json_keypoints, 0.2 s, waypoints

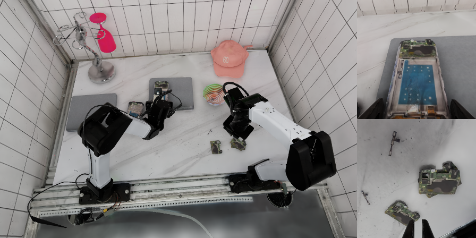R 185 -242 83, 0 0 -100, -72 -69 0, 8. L 401 65 52, 90 -6 -43, -8 -100 -3, 73. Camera -161 7 901, 47 -2 -88, -8 -100 -1
{"right": {"points": [184.9, -241.7, 202.8, 195.1, -232.0, 82.9, 175.3, -251.1, 82.8]}, "left": {"points": [292.3, 72.1, 103.4, 396.7, 18.5, 50.6, 404.4, 111.0, 53.5]}}

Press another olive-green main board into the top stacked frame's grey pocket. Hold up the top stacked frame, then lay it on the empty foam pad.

{"right": {"points": [180.7, -259.2, 195.0, 189.2, -250.9, 74.9, 170.1, -269.7, 75.2]}, "left": {"points": [303.4, 71.4, 98.8, 412.4, 41.5, 51.1, 414.6, 93.2, 51.5]}}
